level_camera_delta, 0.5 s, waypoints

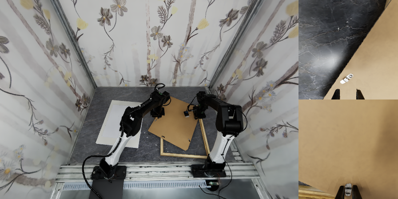R 385 841 514, 0 100 1, -10 -1 99, 8. L 66 814 496, -1 100 -1, 100 1 1, 19. Camera 880, 1 77 64, 100 -1 0

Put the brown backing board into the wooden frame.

R500500500500500500492 L501505502500545499499
